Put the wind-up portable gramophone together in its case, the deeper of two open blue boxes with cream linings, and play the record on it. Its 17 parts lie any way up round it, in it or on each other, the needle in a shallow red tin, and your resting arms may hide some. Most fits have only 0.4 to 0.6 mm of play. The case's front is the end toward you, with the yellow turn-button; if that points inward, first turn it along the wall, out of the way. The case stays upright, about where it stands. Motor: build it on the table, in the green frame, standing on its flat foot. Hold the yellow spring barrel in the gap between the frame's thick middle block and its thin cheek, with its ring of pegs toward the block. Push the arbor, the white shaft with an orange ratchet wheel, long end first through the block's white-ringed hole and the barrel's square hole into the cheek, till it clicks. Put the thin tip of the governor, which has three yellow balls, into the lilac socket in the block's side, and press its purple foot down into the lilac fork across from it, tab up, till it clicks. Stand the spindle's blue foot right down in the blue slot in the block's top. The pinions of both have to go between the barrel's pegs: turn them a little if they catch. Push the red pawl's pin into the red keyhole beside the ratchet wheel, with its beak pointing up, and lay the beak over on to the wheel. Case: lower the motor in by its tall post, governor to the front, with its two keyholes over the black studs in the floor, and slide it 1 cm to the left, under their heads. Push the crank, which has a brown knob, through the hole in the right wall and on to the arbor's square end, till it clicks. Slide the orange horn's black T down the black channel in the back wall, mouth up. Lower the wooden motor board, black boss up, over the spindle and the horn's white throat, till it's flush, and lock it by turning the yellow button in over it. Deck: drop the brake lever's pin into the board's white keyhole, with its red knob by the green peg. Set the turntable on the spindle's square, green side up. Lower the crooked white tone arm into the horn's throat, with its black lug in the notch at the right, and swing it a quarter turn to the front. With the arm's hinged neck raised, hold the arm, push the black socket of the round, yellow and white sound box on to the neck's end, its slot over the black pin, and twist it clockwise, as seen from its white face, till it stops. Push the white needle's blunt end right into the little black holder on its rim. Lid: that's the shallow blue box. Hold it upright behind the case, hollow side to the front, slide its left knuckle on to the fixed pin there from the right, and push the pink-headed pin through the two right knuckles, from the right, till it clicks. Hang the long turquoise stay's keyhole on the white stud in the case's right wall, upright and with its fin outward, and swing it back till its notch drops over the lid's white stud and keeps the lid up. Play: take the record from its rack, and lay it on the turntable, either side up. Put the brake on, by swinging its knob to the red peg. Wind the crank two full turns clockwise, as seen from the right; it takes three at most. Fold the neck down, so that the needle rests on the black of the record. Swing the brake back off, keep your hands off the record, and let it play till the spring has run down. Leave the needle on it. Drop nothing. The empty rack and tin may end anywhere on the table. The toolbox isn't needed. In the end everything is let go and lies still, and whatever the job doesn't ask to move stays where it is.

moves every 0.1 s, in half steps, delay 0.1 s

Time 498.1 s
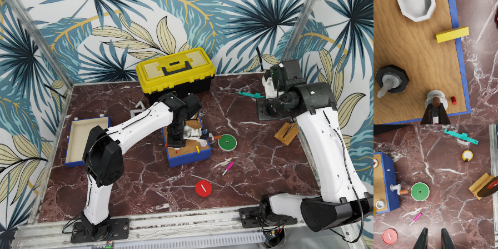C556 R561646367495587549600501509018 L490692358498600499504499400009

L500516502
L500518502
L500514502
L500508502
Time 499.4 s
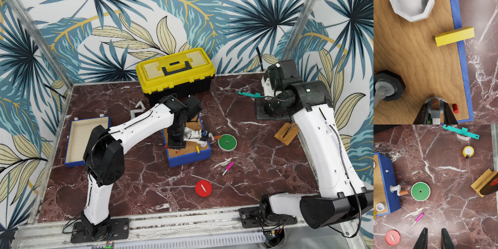C556 R560651369495589545600504502018 L491695358498600498504498400021

R445630562467572531540 L500478502
R443630555467578529540 L500462502
R446632542470584524540 L485434509504492496500
R447634534470586520538 L469416511506482497500
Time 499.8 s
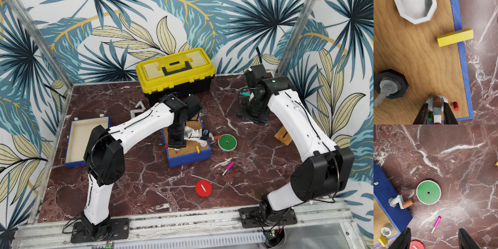C556 R553673377496597525594512469062 L491693358499600499504499400021

R452642516469590513528 L432408520509460493500
R455644506469590507509 L397398530513438489500
R466616497476576504500 L373390532519422486500
R474588494482562500500 L367390525521418484500
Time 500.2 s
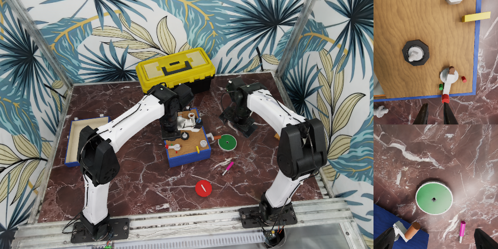C556 R547697379499600508573506432094 L483683363502600503522502402021

R486544497492542501500 L371404509521418484500
R492520499496526500500 L373416503519418484500
R496508496498514500500 L374424496519418484500
R499508492496506498500 L376424492521416484500
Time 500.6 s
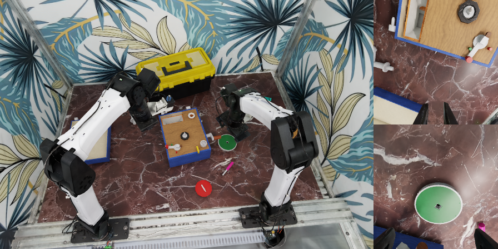C556 R545704380499600505558505419094 L463668367507599514559507420021

R501508490494502498500 L381426482523416484500
R501508488494502496500 L382428476524416482500
R501508490494500496500 L384434466526416482500
R501506492 L387438460526416482500
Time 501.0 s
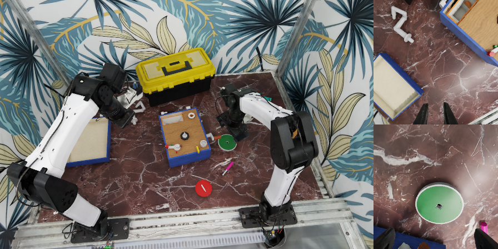C556 R544704379499600505556505417094 L444658365508596526587506451021

R505504492 L394442453528418482500
R506502495 L398444451530418482500
R506500497 L417456459525432486500
R504500498 L436466469523446490500
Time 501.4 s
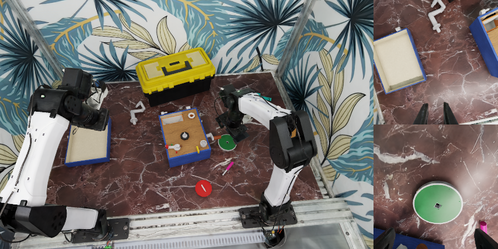C556 R544705379499600503556503417094 L427650358504592538599501489021

L463478485515466493500
L476488496510478497500
L486490503508486501500
L488490503508490501500
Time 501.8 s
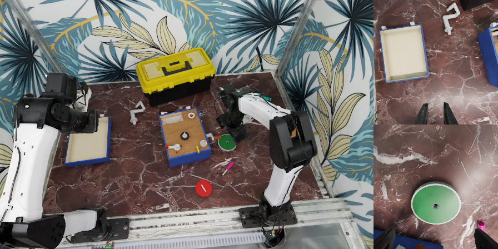C556 R545705378500600502556502417094 L423648355501590543600496505021

L488490503508492503500
L488490503508492503500
L488490503508494503500
L490492501508494503500
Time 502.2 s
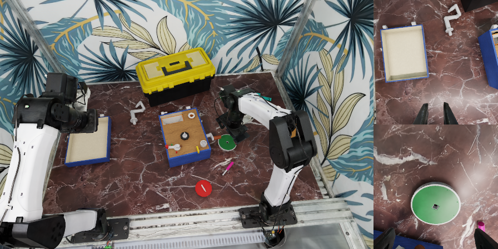C556 R545705378500600502556502417094 L422647355500590543600496507021

L494492500506496502500
L498496500
hold
hold
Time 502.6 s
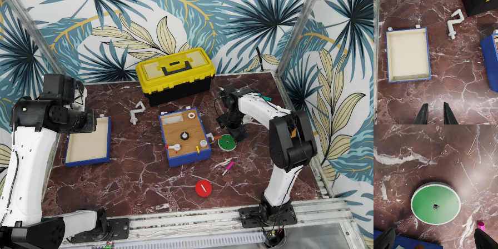C556 R545705378500600502556502417094 L421646355498589546600497509021

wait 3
R498520500
R498538500500498500500
R498552498500496500500
R498542498
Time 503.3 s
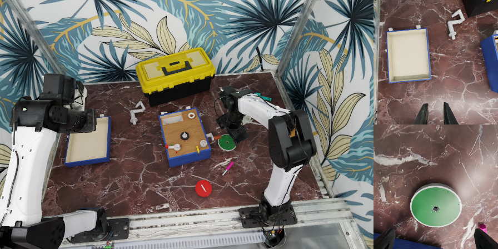C556 R545708378501600502556501417094 L421646355498589546599497510021

R496534502
R493528507504496502500
R496530504
R496530502
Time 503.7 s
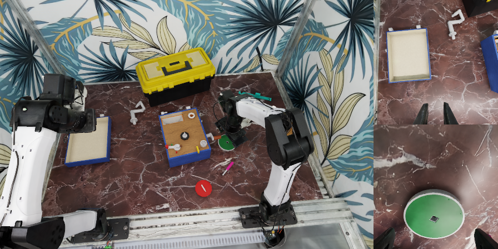C556 R545713378501600501557501418094 L421646355498589546599497510021

R498522500
R498518502
R498520500
R498524498
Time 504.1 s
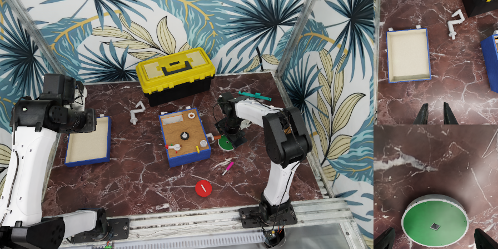C556 R545716378501600502557501418094 L421646355498589546599497510021

R498524498
R498518498
R498512500
R498508498
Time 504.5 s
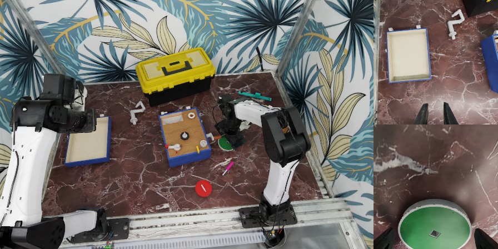C556 R545718378501600502557501418094 L421646355498589546599497510021

R498508498
R498508496
R498508496
R498506496
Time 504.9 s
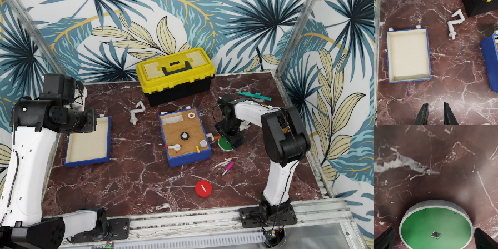C556 R544718378501600502557501418094 L421646355498589546599497510021

R498504498
hold
hold
R500500500500500500490
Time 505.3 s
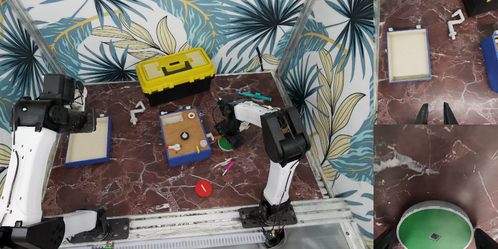C556 R544719378501600502558501419094 L421646355498589546599497510021

R500500498500500500490
R500500498500500500494
hold
hold
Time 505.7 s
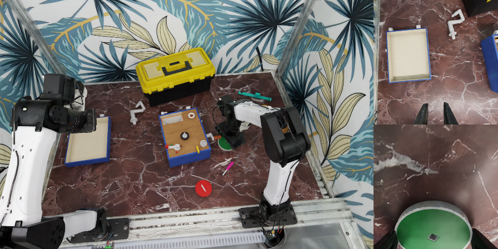C556 R544719378501600502558501419084 L421646355498589546599497510021

hold
R500498500500500500460
R500498500500500502460
R500498500500500500460
R500498500500500500460
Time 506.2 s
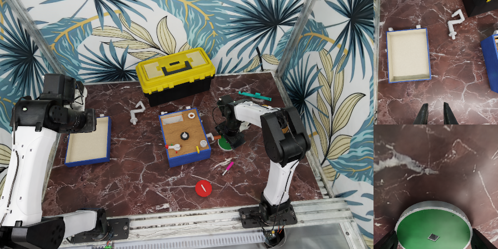C556 R544719378501600502558501419084 L421646355498589546599497510021

R500498500500500500460
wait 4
R500482500
R500464500
R517444517511506483490
R531424537525514466490
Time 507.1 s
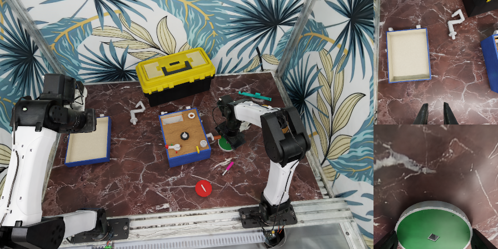C556 R545719377502600501558500419084 L421646355498589546599497510021

R543412562544522452490
R552408573557530443490
R537392581567528441490
R521376588573522442490
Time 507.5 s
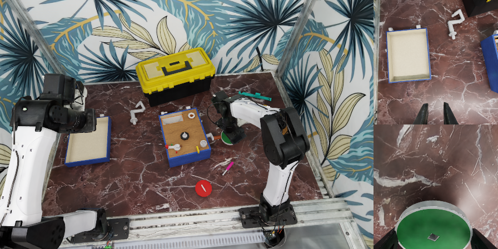C556 R548710383523596515554500416084 L421646355498589546599497510021

R461378579553494464490
R416390563531468485490
R387418533504448498490
R375444508486436503490
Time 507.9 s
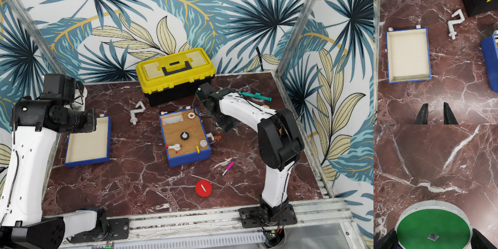C556 R538694394532586539561513422084 L421646355498589546599497510021

R371458483475426508490
R366462471473422512490
R365456457475418514490
R362450450477416516490
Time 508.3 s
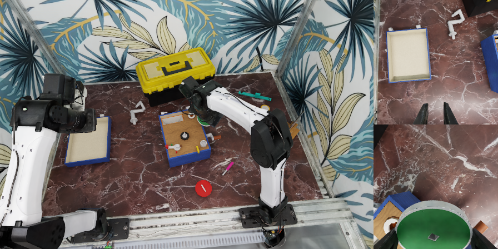C556 R516687392513592538585510447084 L421646355498589546599497510021

R364448441478414518490
R369446433480414520490
R386452426480414518490
R398458421481414514490
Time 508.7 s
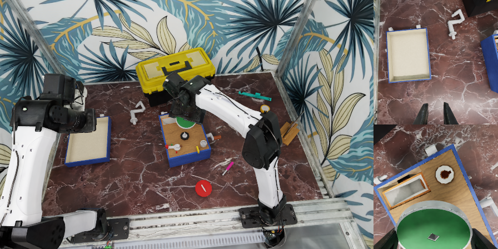C556 R495680383490595528598515486084 L421646355498589546599497510021

R461502441474424494490
R517544459470434473490
R556562479471452463490
R569558494475468464490
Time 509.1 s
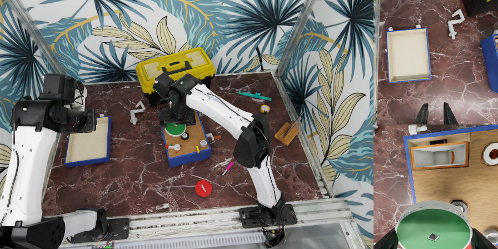C556 R487681374486599510597512521084 L421646355498589546599497510021

R550524504486482479490
R527496508497490494490
R509484509
R503484508
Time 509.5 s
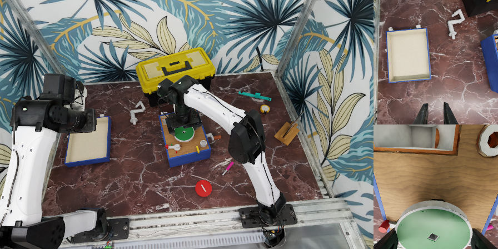C556 R494688373498600499595502530084 L421646355498589546599497510021

R501484508
R503484508
R501484508
R501484508
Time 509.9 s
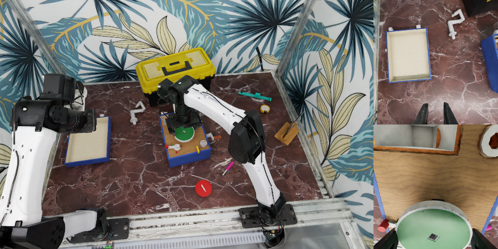C556 R494688373498600499595502532084 L421646355498589546599497510021

R501486508
R502488504
R502492502
R500492500
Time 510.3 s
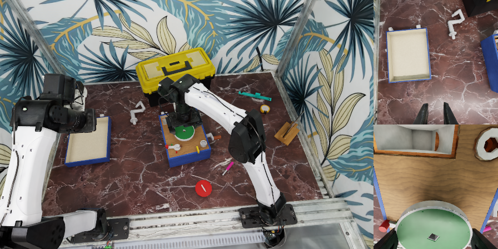C556 R494688374497600500595502531084 L421646355498589546599497510021

R500492500
R500492500
R500492500
R500494500
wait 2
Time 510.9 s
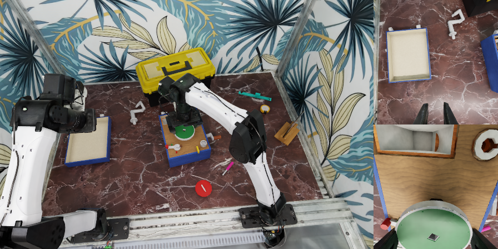C556 R494686374497600501595503531084 L421646355498589546599497510021

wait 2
R502506502500496500490
R504512504500494500490
R504516504500494500490
R504520502
R502518500
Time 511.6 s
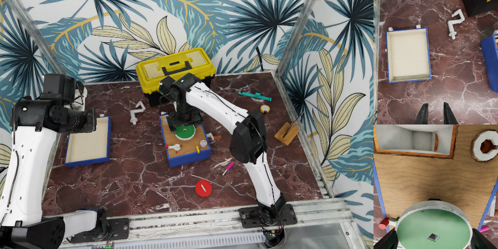C556 R495687374497600501594503533084 L421646355498589546599497510021

R500516500
R498512502
R498510500
R500510500
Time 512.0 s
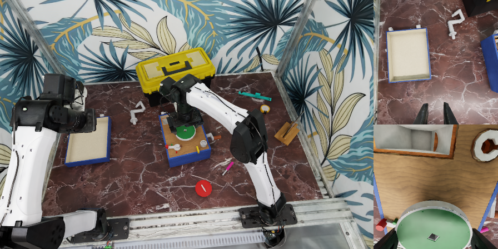C556 R495687374497600501594503533084 L421646355498589546599497510021

R500510500
R500510500
R500506500
hold
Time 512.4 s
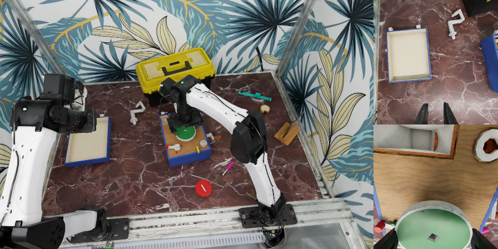C556 R495688374497600501594503534084 L421646355498589546599497510021

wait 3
R498504500
R498508502
R498514502
R498520502
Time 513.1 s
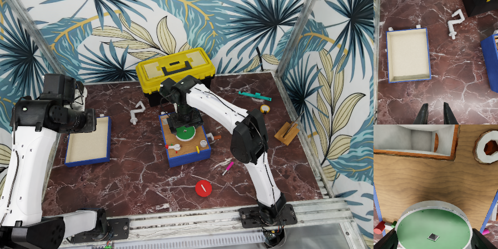C556 R495689374497600501594503534084 L421646355498589546599497510021

R498522502
R498520502
R496520502
R496518502
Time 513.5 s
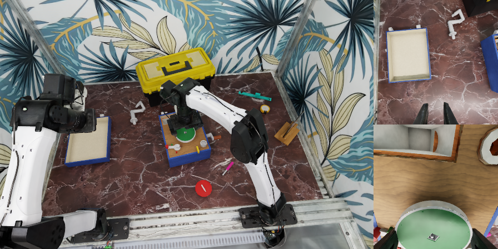C556 R495692374497600500594502534084 L421646355498589546599497510021

R496518502
R498518502
R498518502
R498512502
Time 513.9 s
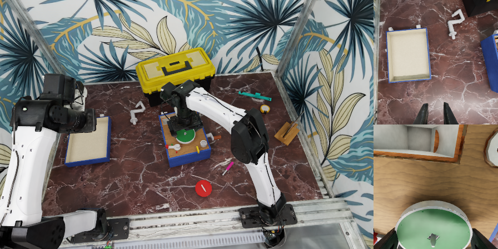C556 R495694374497600500594503534084 L421646355498589546599497510021

R498506502
R500506502
R500506502
R500506500
R500506500
R500506502
R500506502
R500504500
R500506500
R500504502
R500504502
R500504500
R500504500
R500504500
R500504500
R500504500
R500504500
R500504500
R500504500
R500504500
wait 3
R500502500500500500514 L505508531494500496500
R500500500500500500512 L509518561489498491500
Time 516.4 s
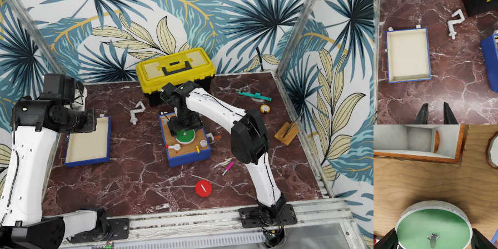C556 R494695374496600501594503534084 L421647355498589546599497510021

R500500500500500500511 L517538606483496485500
R500496496 L521552630480492480500
R502482494 L525568639480490476519
R503466492 L523574638482488476519
